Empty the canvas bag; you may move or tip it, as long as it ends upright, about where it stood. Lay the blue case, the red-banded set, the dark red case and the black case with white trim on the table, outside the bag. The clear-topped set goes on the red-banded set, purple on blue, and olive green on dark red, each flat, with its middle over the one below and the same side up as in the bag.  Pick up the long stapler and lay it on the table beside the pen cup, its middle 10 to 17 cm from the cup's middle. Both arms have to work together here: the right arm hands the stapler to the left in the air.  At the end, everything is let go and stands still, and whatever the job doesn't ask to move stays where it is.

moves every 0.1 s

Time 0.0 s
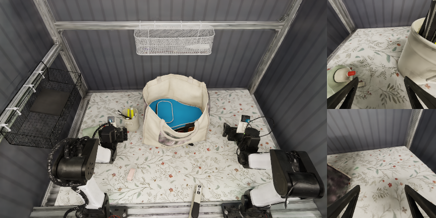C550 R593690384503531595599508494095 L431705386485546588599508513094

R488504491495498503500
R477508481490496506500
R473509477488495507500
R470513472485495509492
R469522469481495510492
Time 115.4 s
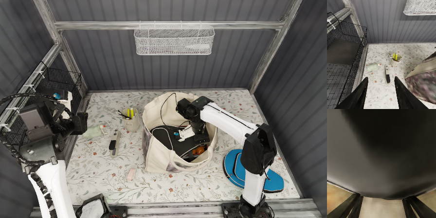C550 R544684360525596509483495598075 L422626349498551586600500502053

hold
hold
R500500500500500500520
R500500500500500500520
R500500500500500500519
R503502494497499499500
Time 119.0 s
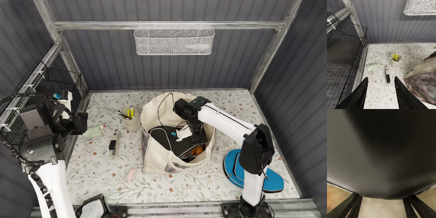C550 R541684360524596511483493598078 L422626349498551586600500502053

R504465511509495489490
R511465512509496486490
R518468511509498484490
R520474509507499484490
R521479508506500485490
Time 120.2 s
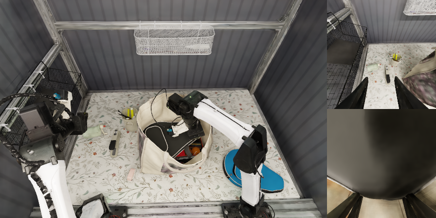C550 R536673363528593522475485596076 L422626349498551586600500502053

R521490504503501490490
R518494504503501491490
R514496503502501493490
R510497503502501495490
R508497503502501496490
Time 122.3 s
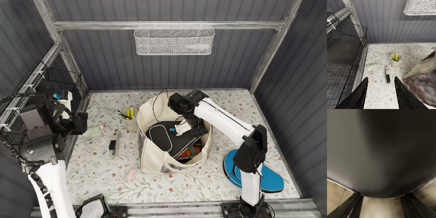C550 R541671365536590525474484595073 L422626349498551586600500502053

R489475502513492495490
R486463505519489492490
R484456505522488491490
R487452505523489491490
R490450504524489491490
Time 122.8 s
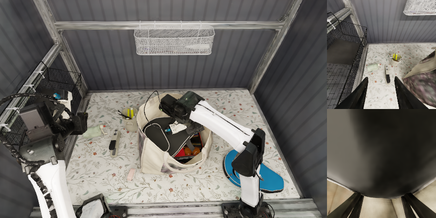C550 R534660367538579548461467586073 L422626349498551586600500502053

R493449501525491492490
R495445499526492492490
R500439498528494496490
R505435496529496498490
R511432494527499505490
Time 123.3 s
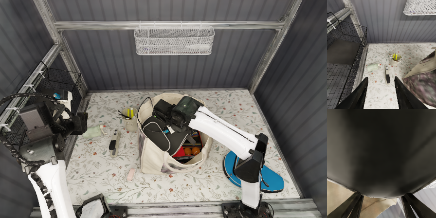C550 R531645366539559570449451570073 L422626349498551586600500502053

R515433492523500511490
R518435489517500519490
R520436487513499524490
R524440484510499528490
R526447483507499529490
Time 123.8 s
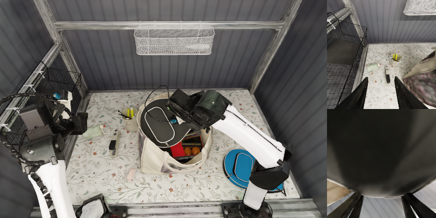C550 R539624362530553579460431561073 L422626349498551586600500502053

R529460480503499529490
R530469479501499529490
R519480483500498523490
R519485482500499523490
R520489481499499524490
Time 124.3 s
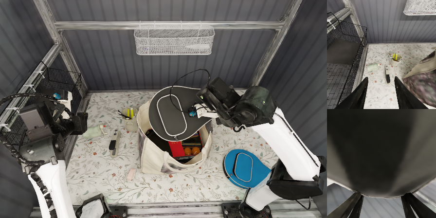C550 R552614356520558579478424561073 L422626349498551586600500502053

R516492485499499521490
R520491491500502523490
R521492497500503525490
R521499512500507525490
R516501523501507525490
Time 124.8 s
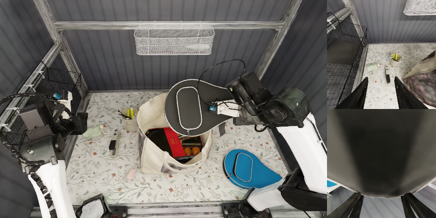C550 R569615354520567572499427568073 L422626349498551586600500502053

R503498528504504522490
R498496534506504521490
R499496539507504519490
R503498544507506518490
R509498543507507517490
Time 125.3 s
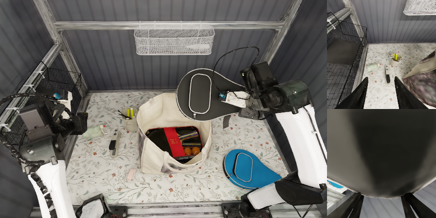C550 R580622362524575562521434572073 L422626349498551586600500502053

R512497540507507516490
R515495537508508515490
R516496536508507513490
R517498536507507512490
R516501535506507510490
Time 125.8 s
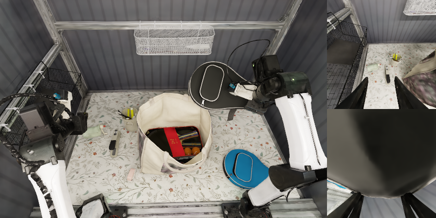C550 R592628370527582551540442571073 L422626349498551586600500502053

R513510535503506508490
R510518533500505507490
R508521532499504506490
R505526531497503504490
R501530530496502503490
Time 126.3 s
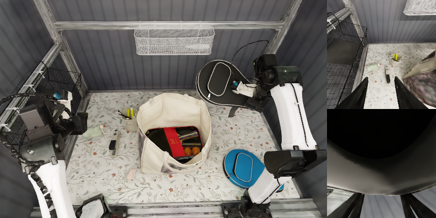C550 R599639378527588538550453573072 L422626349498551586600500502053

R498533529495500503490
R496525525498499503490
R495525524499500504490
R495525524499501504490
R496532526498502505490
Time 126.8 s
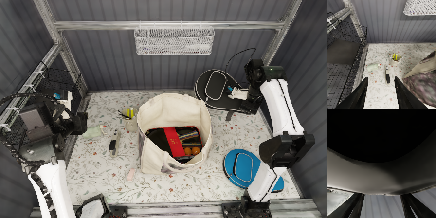C550 R599651381528593524551465578071 L422626349498551586600500502053

R496526525500501505490
R494528523500502505490
R492529522500503506490
R491537523499505506490
R491531522500504506490
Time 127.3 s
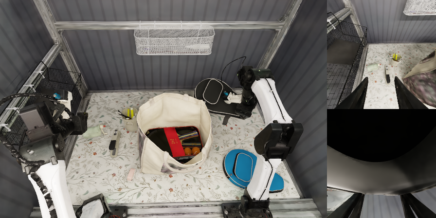C550 R600667384528596507555478580071 L422626349498551586600500502053

R490532521501505506490
R489532520501505506490
R488539520500507507490
R488533519501505507490
R487536519500506507490
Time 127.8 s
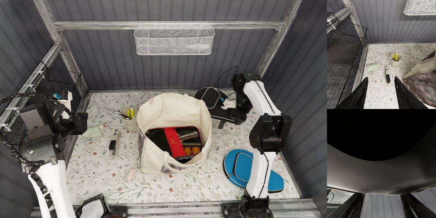C550 R600680385528596493561488578071 L422626349498551586600500502053

R487537519500506507490
R486542519500507507490
R486546519500507508490
R486543519501506508490
R487532518503505507490
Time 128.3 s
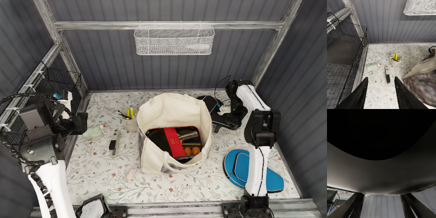C550 R599696386525595479567498574071 L422626349498551586600500502053

R488529516505504506490
R489526516507503506490
R489520516508502506490
R489521516508501506490
R490521517508501506490
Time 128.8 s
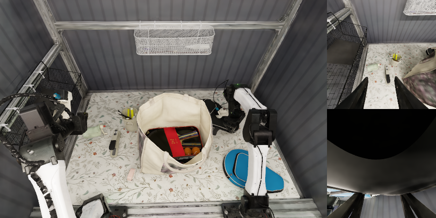C550 R598703386524594477569500572071 L422626349498551586600500502053

R490521516508500506490
R490517516508500506490
R490515516508500506490
R490515516508500506490
R490516515507500506490
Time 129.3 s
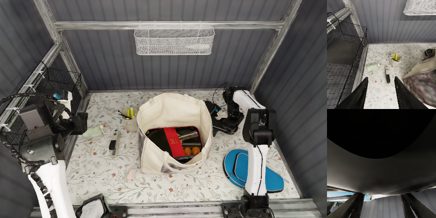C550 R598707386524594478569500572071 L422626349498551586600500502053

R490516514507500505490
R491515514507500505490
R491515514507500505490
R491512514507500505490
R490510514507500505490
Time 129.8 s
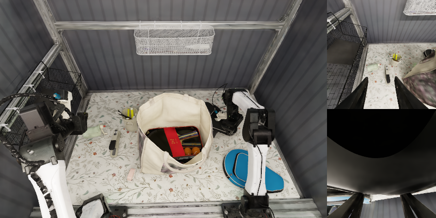C550 R598710386524594478569500572071 L422626349498551586600500502053

R491508514507500505490
R491507514507500505490
R491507513507500505490
R491507513506500505490
R491506512506500505490
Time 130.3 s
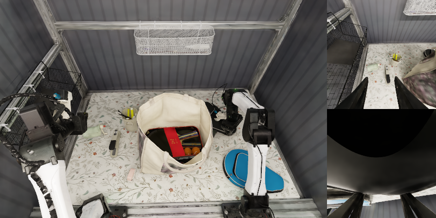C550 R597711387522595479569500572071 L422626349498551586600500502053

R493503511505500504490
R495502508504500503490
R497501505
R497501504
R498501504
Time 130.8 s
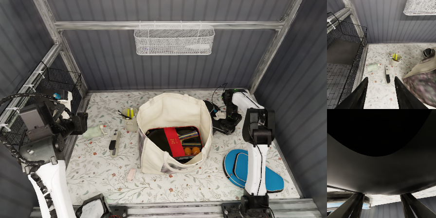C550 R597712389520596482570499572071 L422626349498551586600500502053

R498501503
R498501503
R498501502
R498500501
R498500501
R498500501
R498500501
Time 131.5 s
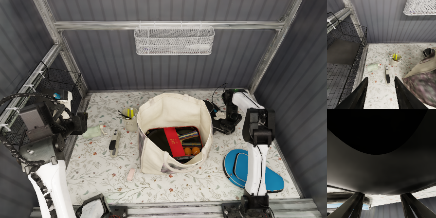C550 R596712389520596482570499572071 L422626349498551586600500502053

hold
hold
hold
hold
hold
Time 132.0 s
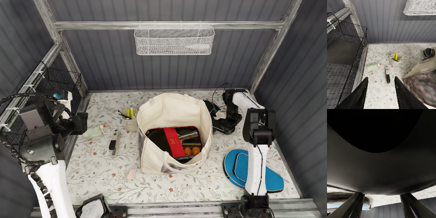C550 R596712389519597482570499571071 L422626349498551586600500502053

R500500500500499500525 L511498503499499500500
R500500500500499500525 L522496505498498499500
R491500508503499503522 L530494507497496499500
R487496512504500503500 L527492505497492499500
R481495517506500505500 L522494504497488499500
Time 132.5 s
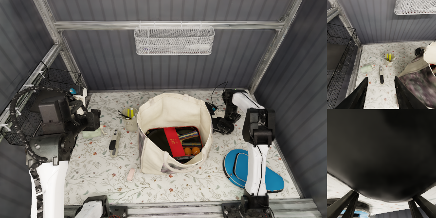C550 R592713393511599489570500572094 L435625352504553585600500496053

R477494523507500506500 L520496502497485500500
R476495525508500507500 L520498502497484500500
R476497525508501507500 L520497501498484501500
R476499524508502508500 L521498500500483502500
R476500525508502508500 L522498498502483503500
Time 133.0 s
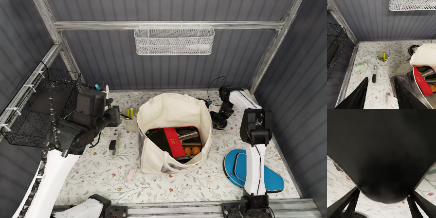C550 R582711403497600502568501573094 L452625355499558582600501500053

R476500526508503508500 L524498496504483503500
R477500526508503508500 L523498496506483504500
R483500520506503505500 L512497497506484504500
R482499520506503505500 L512497496507484504500
R480499522507503506500 L516496495509485505500
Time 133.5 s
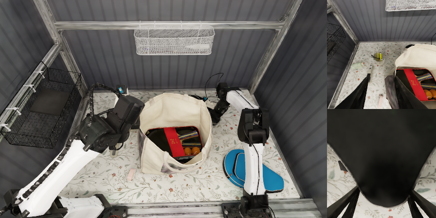C550 R573711411485598512568502573094 L467627354489554583599505509053

R485500518505503504500 L511495495508488504500
R484500519506503505500 L507499496506490504500
R484500521506503505500 L501499497504489504500
R485499520505503505500 L499503497500491503500
R487499518505503504500 L498511497496493502500
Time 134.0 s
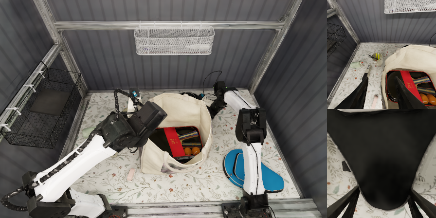C550 R566711417475595520568503574094 L475629353483552584598507516053

R494495510503503501500 L492521497491494501500
R500492504501503499500 L491527495487495500500
R507485497500504498500 L492531496484496499500
R511477493499504498500 L494533496483497500500
R517468488500504498500 L495528495486498500500
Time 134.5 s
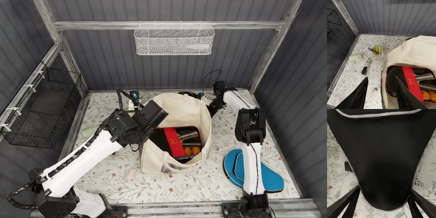C550 R564710418472594521567503574094 L474637353481563575598506519053

R521459482501505498500 L496522494488499501500
R528453477504508499500 L495516494492499502500
R532453475506510501500 L494512495494499503500
R526465482505509500500 L494509496496498503500
R526469485507511501500 L493508497497498504500
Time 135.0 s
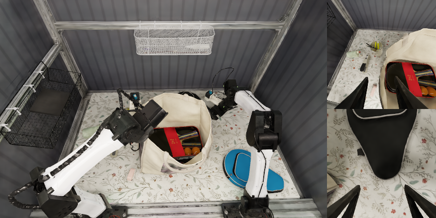C550 R571698410471592525571503570094 L474640352483568571598505518053

R527472484509513503500 L493508497497498504500
R526475481507512503500 L493507497497498504500
R529467484510514504500 L493506498497498504500
R530463487513515504500 L495504499498499503500
R526470484511514503500 L497502499
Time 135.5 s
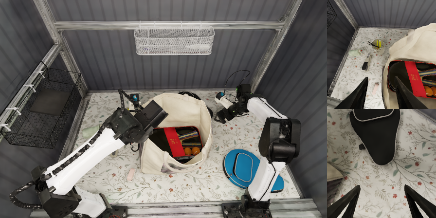C550 R581691400468587537579503561094 L473642351480570569598509520053

R527469482511515504500
R528468482512515504500
R526472482510514504500
R525470480511513504500
R522469477511512504500
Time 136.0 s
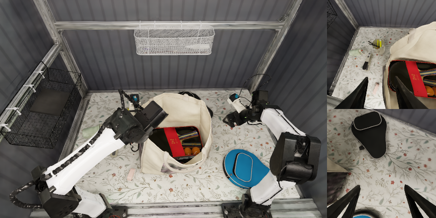C550 R589683390468579552586502550094 L473642351480570568598509520053

R520472473510512504500
R519471471511512504500
R517471469512511504500
R516473466511510504500
R512478477508508502500
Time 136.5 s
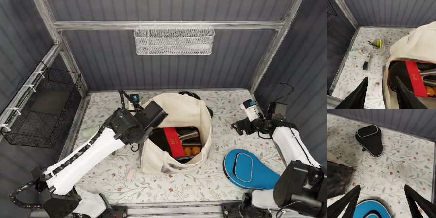C550 R594674377469569566591501541094 L473642351480570568598509520053

R511479477508508502500
R511480473508508503500
R514481465508509504500
R512480472507508503500
R508484476505506503500
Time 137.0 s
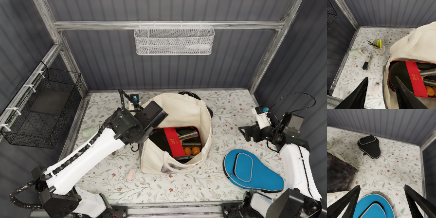C550 R598666366472558577594499535094 L473642351479570569598509520053

R506490478503505503500
R506494478501506503500
R505494480501505502500
R504494483501504502500
R505497486500504501500
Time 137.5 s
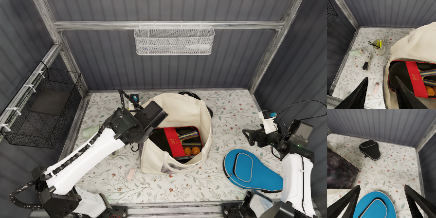C550 R600662360472552581595501532094 L472642351479570569598510520053

R504498488499504501500
R504498488499504501500
R505498488499504501500
R505498488499504501500
R504499490499504501500
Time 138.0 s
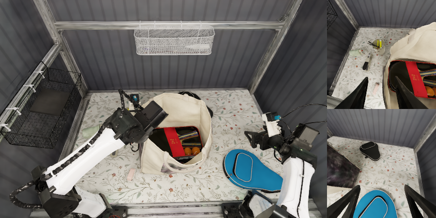C550 R600660356473549583595501531094 L473642351479570569598509520053

R503501492498503500500
R503502494497503500500
R503502496497503500500
R504502496497504500500
R504502497497504500500
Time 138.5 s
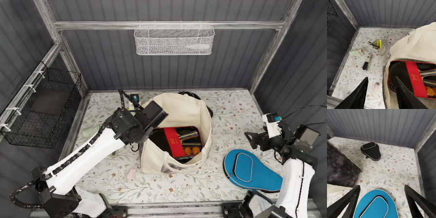C550 R600660356472548583595502531094 L473642351479570569598509520053

R505502497497504500500
R505501497497504499500
R505501498498504499500
R504499499499503498500
R503498500
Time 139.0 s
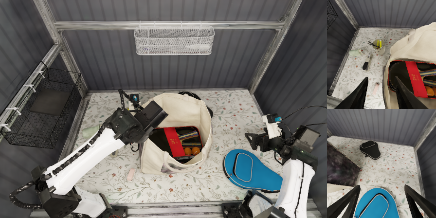C550 R600661355474550582596502529094 L473642351479570569598509520053

R503498501
R502498501
R501497501
R500497501
R500497501
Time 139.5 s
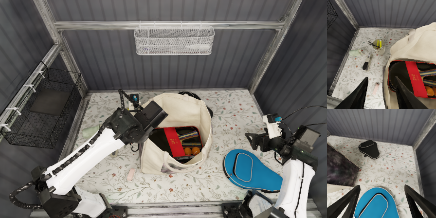C550 R601661355475551582596502528094 L473642351480570569598509520053

R500498501
hold
hold
hold
L500500500500500500460
L500500500500500500460
